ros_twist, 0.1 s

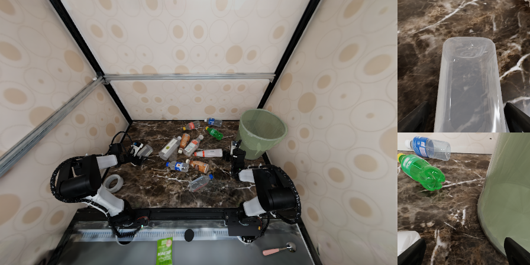R 382 -303 70, 88 -12 -47, -9 -99 9, 95. L 372 345 28, 59 -37 -71, -53 -85 1, 89. Camera -59 -59 799, 64 -1 -77, -1 -100 1

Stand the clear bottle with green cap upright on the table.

right_twist: {linear: {x: 0.000, y: 0.000, z: 0.000}, angular: {x: 0.00, y: 0.00, z: 0.00}}
right_gripper: {position: 0.095}
left_twist: {linear: {x: 0.000, y: 0.000, z: 0.000}, angular: {x: 0.00, y: 0.00, z: 0.00}}
left_gripper: {position: 0.049}
